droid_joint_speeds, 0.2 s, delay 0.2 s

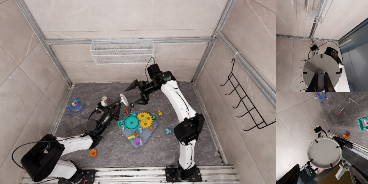R joints 22 114 123 -75 -59 53, 338 -14 322, -13 88 -46, -37 -47 -80, 88. L joints -36 84 26 77 3 -102, 321 56 288, 73 -60 32, -12 35 93, 9. Camera -104 -50 896, 64 0 -77, -2 -100 -1

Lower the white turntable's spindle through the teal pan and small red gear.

[0.09, 0.01, -0.07, 0.15, 0.05, 0.06, 0.04, 0.00, -0.03, 0.00, -0.06, -0.01, 0.03, 1.00]
